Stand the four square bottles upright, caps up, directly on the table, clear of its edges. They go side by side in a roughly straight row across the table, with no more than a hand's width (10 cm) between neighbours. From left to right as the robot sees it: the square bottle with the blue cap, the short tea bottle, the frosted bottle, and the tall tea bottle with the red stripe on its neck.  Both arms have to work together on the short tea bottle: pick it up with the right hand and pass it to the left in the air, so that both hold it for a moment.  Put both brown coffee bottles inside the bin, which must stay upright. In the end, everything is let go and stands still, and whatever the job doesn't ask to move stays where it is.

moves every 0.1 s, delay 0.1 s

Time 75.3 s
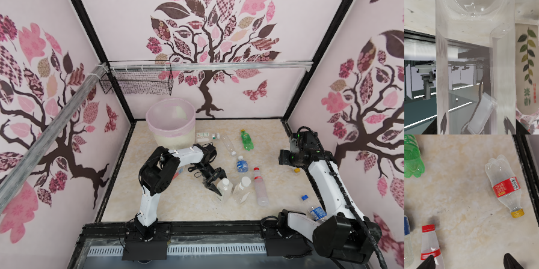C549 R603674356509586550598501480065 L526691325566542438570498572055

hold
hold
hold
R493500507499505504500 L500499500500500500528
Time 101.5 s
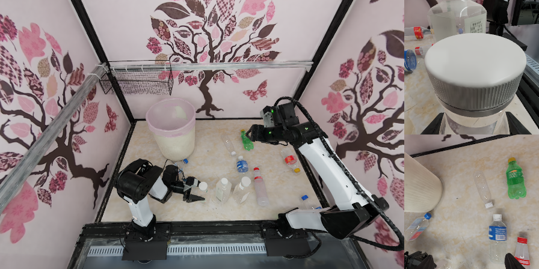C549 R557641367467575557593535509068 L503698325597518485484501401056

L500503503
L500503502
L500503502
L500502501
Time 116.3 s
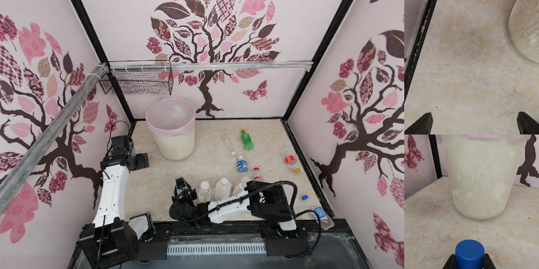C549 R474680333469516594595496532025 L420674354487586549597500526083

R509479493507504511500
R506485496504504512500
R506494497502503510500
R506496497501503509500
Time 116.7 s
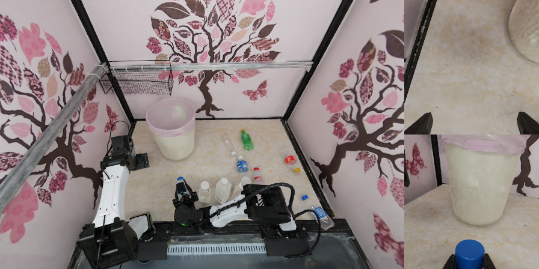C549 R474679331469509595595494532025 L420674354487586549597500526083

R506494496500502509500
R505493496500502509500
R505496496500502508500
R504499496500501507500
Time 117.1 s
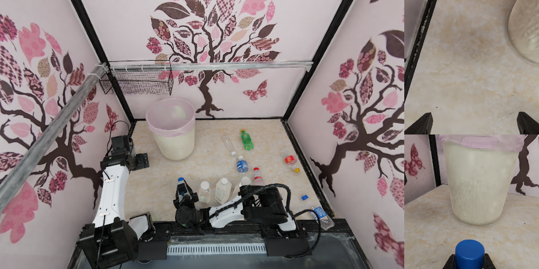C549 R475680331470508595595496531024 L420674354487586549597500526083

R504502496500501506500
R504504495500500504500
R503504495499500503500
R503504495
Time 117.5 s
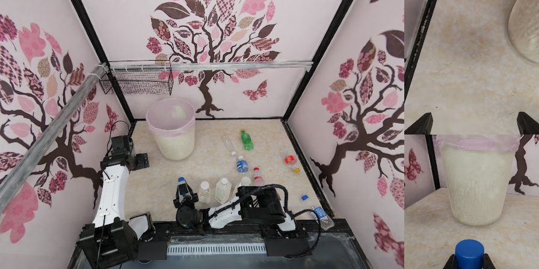C549 R475680331471506596596500529024 L420674354487586549597500526083

R503504495
R503504495
R503504495
R503504495
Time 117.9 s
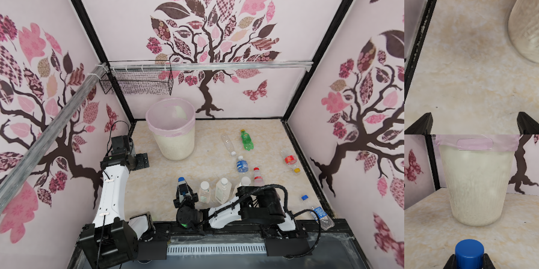C549 R475681331471506596596501529024 L420674354487586549597500526083

R503503496500499500505
R503503497
R503503497
R502503497
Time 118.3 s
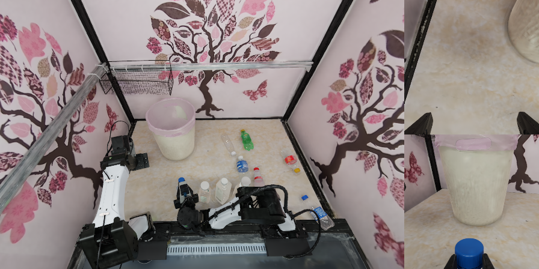C549 R475681331471505596596503529023 L420674354487586549597500526083

R502503497
R502503498
R502503498500499497500
R498496499501498498500
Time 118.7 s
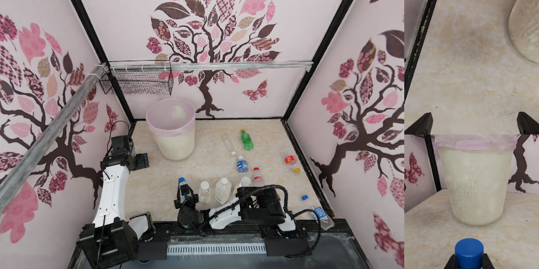C549 R476681331471505596596504529023 L420674354487586549597500526083

R495490500502496500500
R495490499503494500500
R495490499504493502500
R497490499505493503500
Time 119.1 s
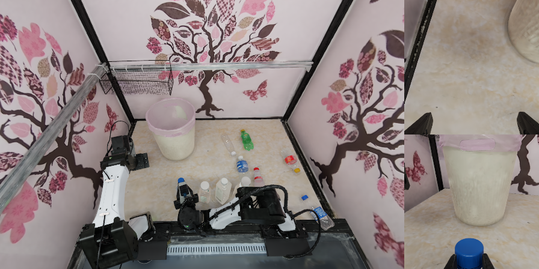C549 R475681330468505595595501532023 L420674354487586549597500526083

R497490499506493504500
R499489500507493504500
R500489500507493504500
R502490500507494504500
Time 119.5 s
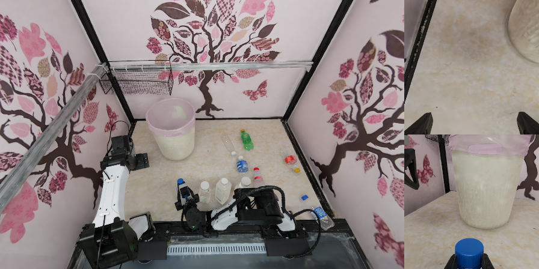C549 R475681329461500592592500539022 L420674354487586549597500526083

R503490500507495505500
R503493501506497504500
R503496502504499504505
R503499503503500503500
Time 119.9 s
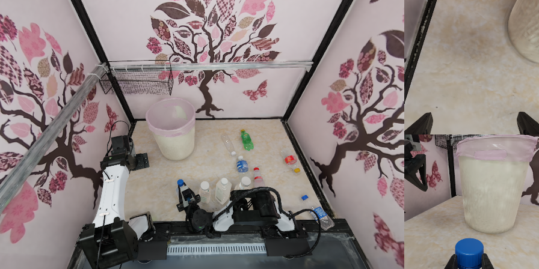C549 R475681328456494590590499544022 L420674354487586549597500526083

R503500503
R503500504
R503500504
R503500504
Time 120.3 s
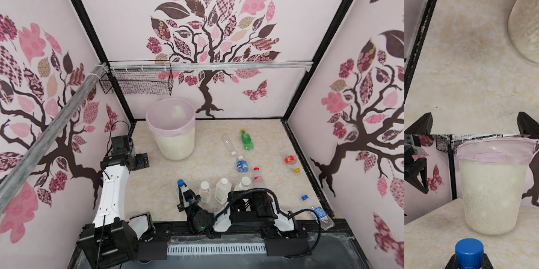C549 R475681328456492589590501544021 L420674354487586549597500526083

R502500504
R502500504
R502500504
R502500504
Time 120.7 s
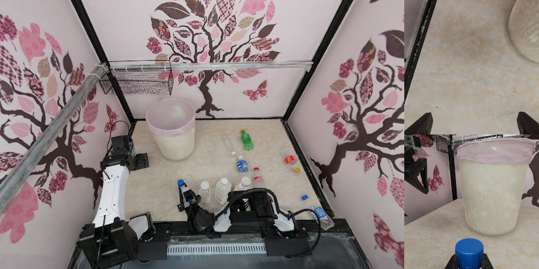C549 R475681328456491589590501544021 L420674354487586549597500526083

R502500503
R502500502
R501500502
hold
R502500499
R502500497
R503500494499500499500
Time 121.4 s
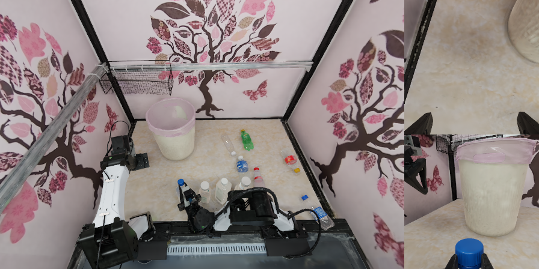C549 R475681329456491589590501545021 L420674354487586549597500526083

R504500492
R504501492
R505501491
R505501489498501497500
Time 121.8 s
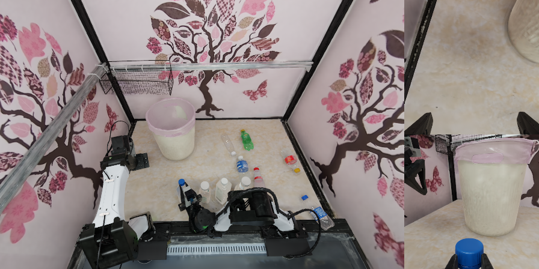C549 R476681329456491589589502545021 L420674354487586549597500526083

R505501488498501497500
R505501488498501496500
R505502488498501497505
R504501491498501497500
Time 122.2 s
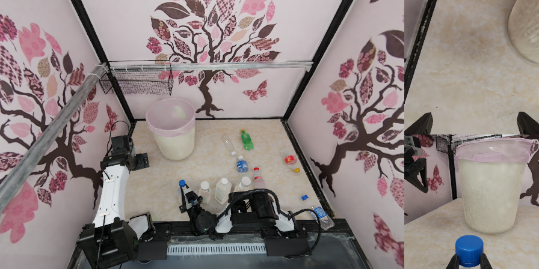C549 R478684326456494590590496544016 L420674354487586549597500526083

R500490492498500504505
R498484493499499507522
R497481493499499509524
R497481492499498509514
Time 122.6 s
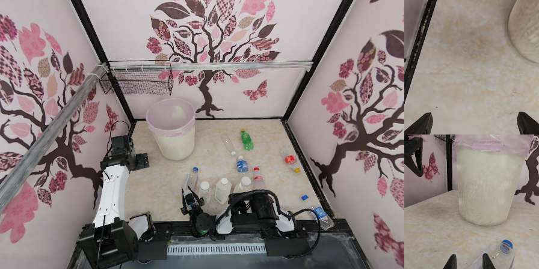C549 R479686326457497590590492542030 L420674354487586549597500526083

R496481492499498509500
R497481493499498509500
R497481496499499509500
R498482499499500508500
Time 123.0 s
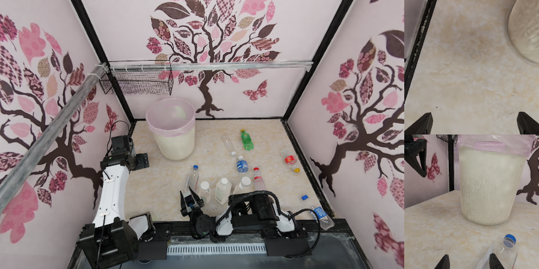C549 R479685324456496590590494544037 L420674354487586549597500526083

R499486500499500507500
R498491500500500504500
R499497500
hold
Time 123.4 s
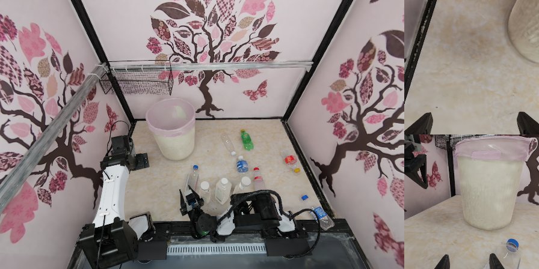C549 R478681324457494590590500544037 L420674354487586549597500526083

hold
R499502500
R499502500
R500502500
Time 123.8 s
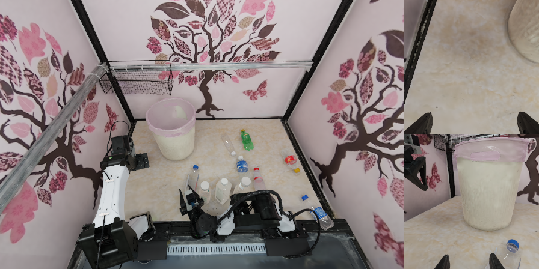C549 R478681324457493590590501543037 L420674354487586549597500526083

R500503500
R500503500
R500503500
R500503500
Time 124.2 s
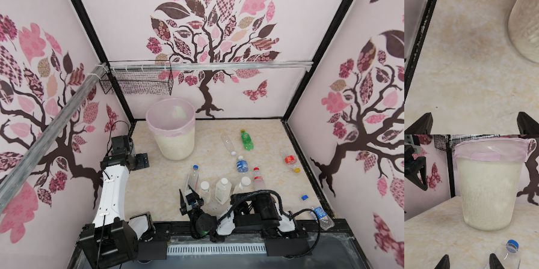C549 R478681324457493590590500543037 L420674354487586549597500526083

R500503500
R500503500
R500503500
R500502500
R500502500
R500502500
R500502500
R500502500
R500502500
R500502500
R500502500
R500502500
R500502500
R500502500
R495503500497500500540
R491504499495500500540
R483502499492500500528
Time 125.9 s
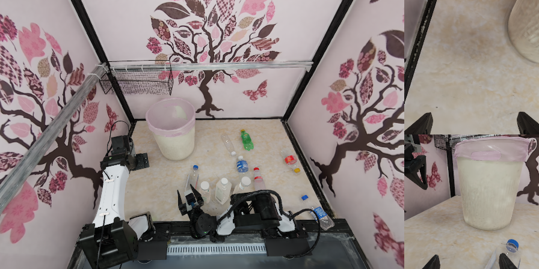C549 R478682324457495590590500543066 L420674354487586549597500526083

R478498499490499502508
R477494501488499502500
R478490503487499503500
R480487506485499503500
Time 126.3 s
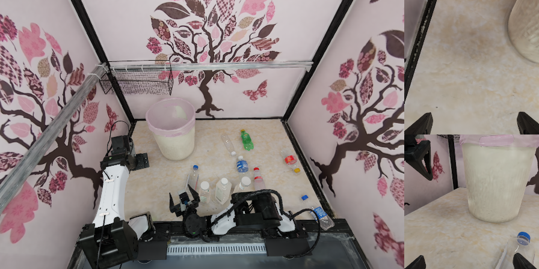C549 R471684324456503590590502544084 L420674354487586549597500526083

R481487509484499503500
R485490514482499502500
R489492518481499501500
R493493520478499500500
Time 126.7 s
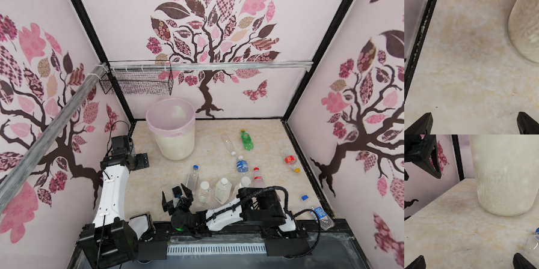C549 R464683326454515587589511545084 L420674354487586549597500526083

R495491520476499500500
R497488521474500500500
R500487522472500500500
R505487522471501500500
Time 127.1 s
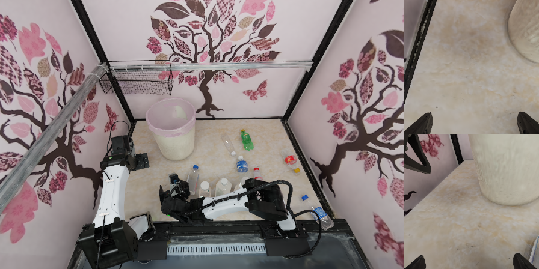C549 R460683332453535581589519542084 L420674354487586549597500526083

R510487521471501499500
R514487518471502499500
R517485515471502499500
R521484512471502499500
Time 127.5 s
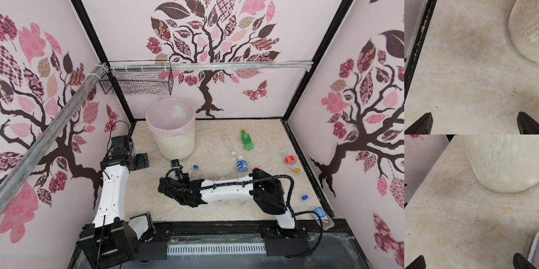C549 R461683340456557569590528533084 L420674354487586549597500526083

R524485511471502499500
R528486509471503498500
R529485507471503498500
R531486504471503498500
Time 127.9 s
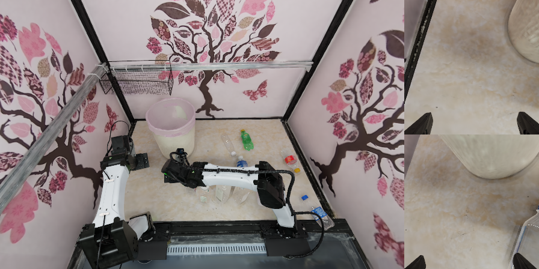C549 R468682347460577550592535519084 L420674354487586549597500526083

R533490502471503498500
R535495501471503497500
R535496500471503497500
R534497500472503497500
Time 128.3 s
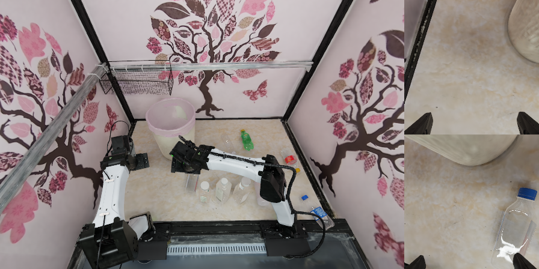C549 R475680350463587531593537507084 L420674354487586549597500526083

R533501499472503496500
R533508498471502495500
R533513497470502494500
R530517497473503494500
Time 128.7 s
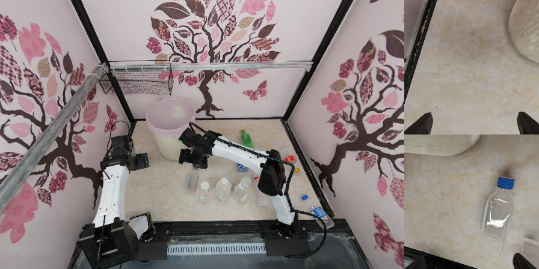C549 R485681354465594507593535491084 L420674354487586549597500526083

R526516497478502495500
R518511495484501496500
R511509494489500498500
R506508495493499499500
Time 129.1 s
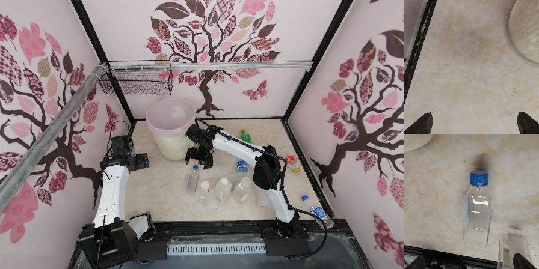C549 R491686355469595493594529483084 L420674354487586549597500526083

R505508497495499499500
R506511499495500498500
R506511499496500498500
R506512499497500498500
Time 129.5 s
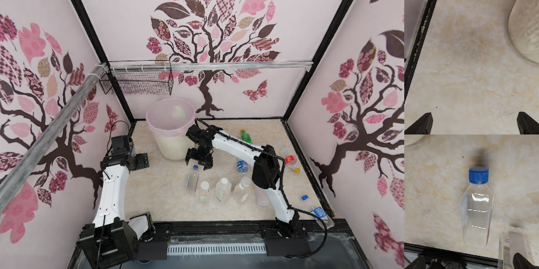C549 R491687354469594490594529482084 L420674354487586549597500526083

R504511498497500498500
R503511497498500498500
R503511497
R504509497
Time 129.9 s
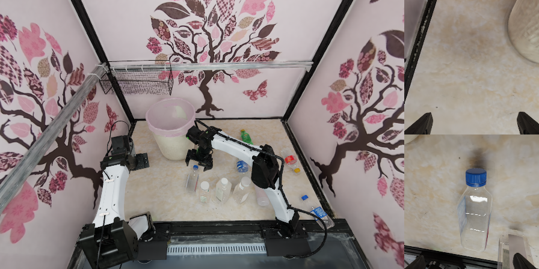C549 R491690354469595489594528482084 L420674354487586549597500526083

R504506499
R504503499
R504503499
R504503499
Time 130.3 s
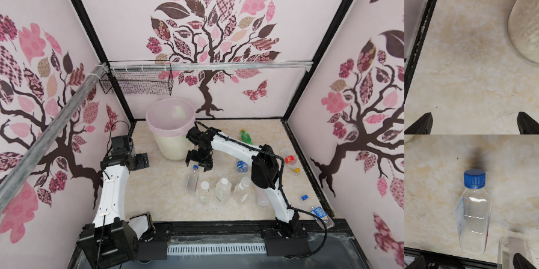C549 R491691354469595489594528482084 L420674354487586549597500526083

R505503498
R504503498
R504503498
R503502498
R503502497
R503502497
R502501498
hold
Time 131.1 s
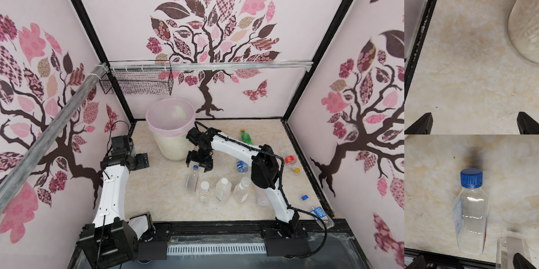C549 R491692354471595488594527481084 L420674354487586549597500526083

hold
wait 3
R495510502
R492520502501500502500
R489532501
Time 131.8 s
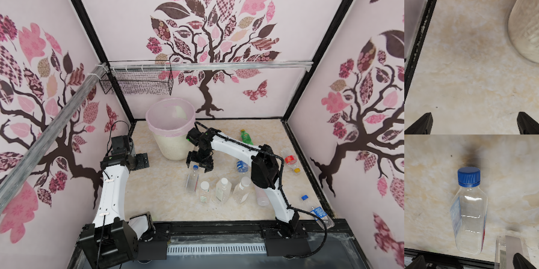C549 R492693353471595488595526481084 L420674354487586549597500526083

R488537501
R487527503
R485521502502500503500
R484516501503500503500
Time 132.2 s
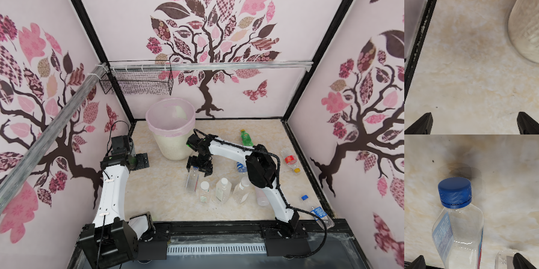C549 R491704353472595486595525480084 L420674354487586549597500526083

R486514500502500503500
R489515499
R491514499
R492512500
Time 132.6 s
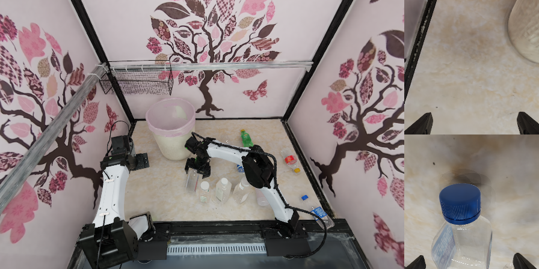C549 R489708353472595487595526481084 L420674354487586549597500526083

R492510499
R492509499
R492509498
R492510498
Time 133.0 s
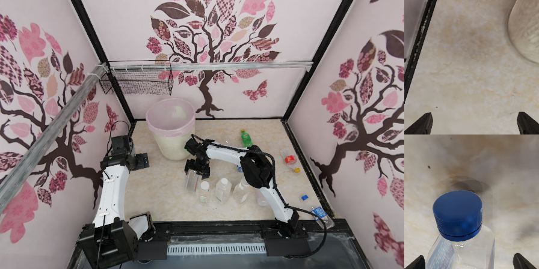C549 R488711353471595487594526480084 L420674354487586549597500526083

R494509498
R494506498
R495503499
R495502499501499501495
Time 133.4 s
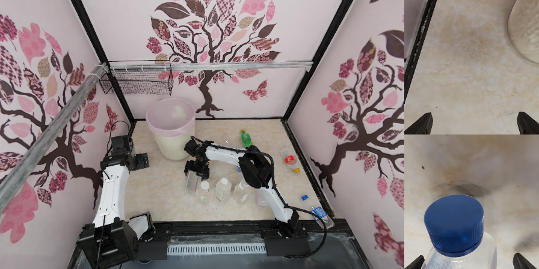C549 R487713353471595487594526480084 L420674354487586549597500526083

R495502499501499501495
R495501499501499501490
R496501500501499501490
R497500500501500501490
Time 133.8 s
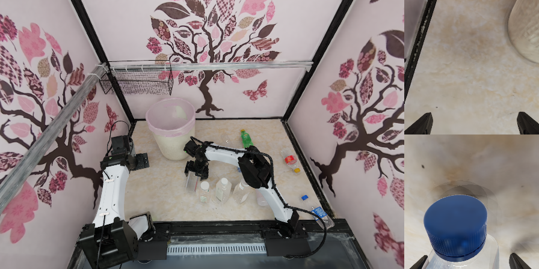C549 R487714352471595487595526481074 L420674354487586549597500526083

R498499501501500500490
R499500501500500500490
R500500501500500500490
R500499501500500500490
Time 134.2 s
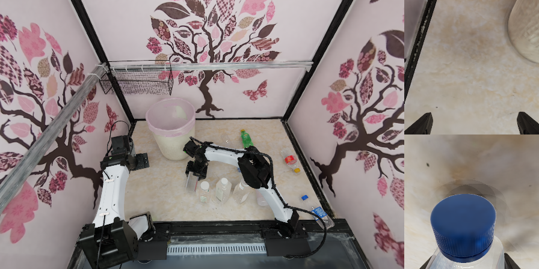C549 R486714352470595487594527481058 L420674354487586549597500526083

R500498501500500500490
R500498501500500500490
R501499501500500500495
R501499501500500500495
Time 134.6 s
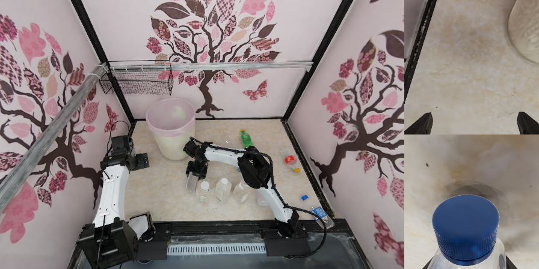C549 R486714352470595487594527481056 L420674354487586549597500526083

R500499501500500500495
R500499501500500500505
hold
hold
R502487499500501499500
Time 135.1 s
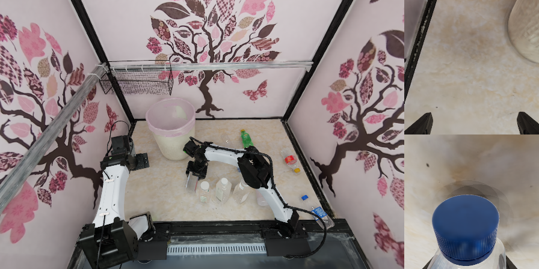C549 R486714352470595487594527481056 L420674354487586549597500526083

R504476497499501498500
R503459501503502498500
R501446504506504498500
R497442503514505499500
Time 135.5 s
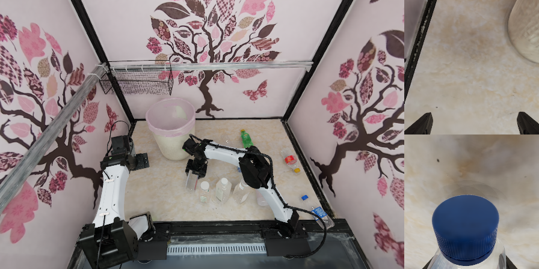C549 R486709353472595487595526480056 L420674354487586549597500526083

R493441499520505500500
R490446495525504500500
R486449498528503501500
R485456502529503501500
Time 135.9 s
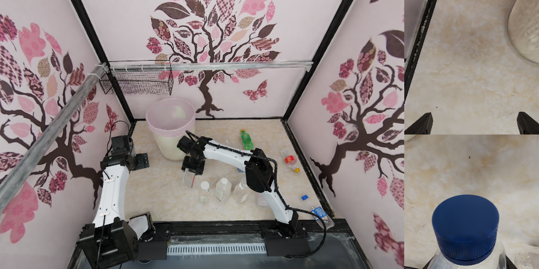C549 R482696351474596503595526483056 L420674354487586549597500526083

R485461507531503502500
R485463508532503503500
R485461506533503504500
R487462503533502504500
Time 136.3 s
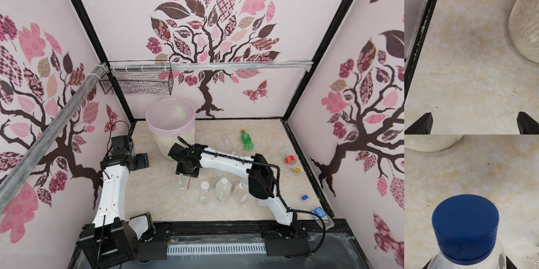C549 R477691348477594525596526492056 L420674354487586549597500526083

R488463501533502504500
R490464500533502503500
R492464500533503504500
R494463499533503504500
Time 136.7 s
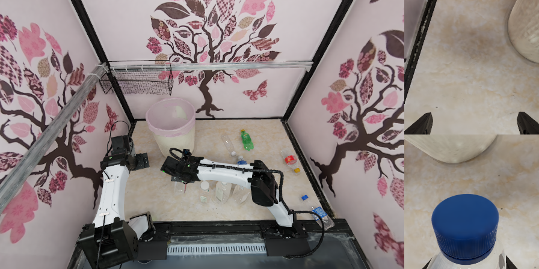C549 R473688344478585548597524502056 L420674354487586549597500526083

R497463497533503504500
R498462496534503504500
R500462495534503504500
R503463494534503503500
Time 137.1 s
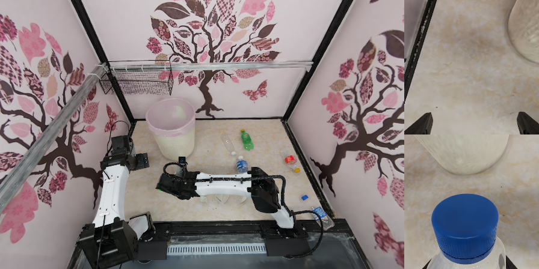C549 R471687339479571567598519511056 L420674354487586549597500526083

R506464493534504503500
R509466493533505503500
R512468491533506504500
R514473491532508503500
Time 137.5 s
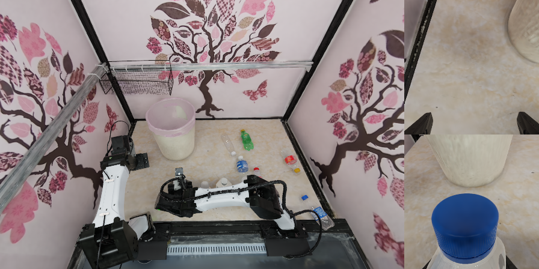C549 R472687334480552583598510517056 L420674354487586549597500526083

R517478490532509503500
R514488491528510503500
R514503492524510501500
R510515497517508500500
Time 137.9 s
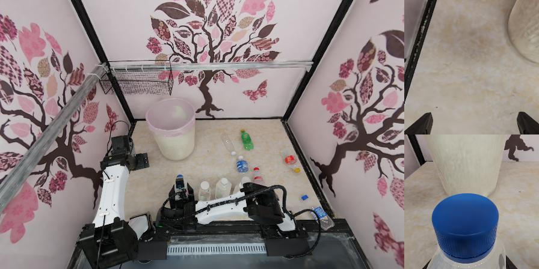C549 R474686329483532593599504516056 L420674354487586549597500526083

R508517500512506501500
R507510501509504503500
R506506501508504504500
R506505501507503504500
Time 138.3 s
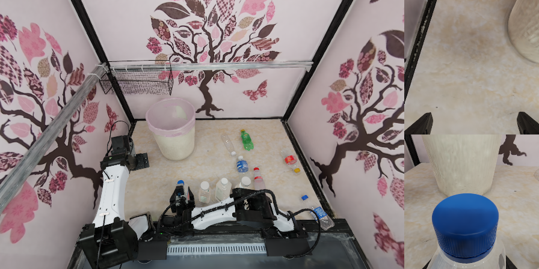C549 R475693329487526596599500514056 L420674354487586549597500526083

R506505501507503503500
R506504501507503503500
R506503501507503502500
R507503501507503501500
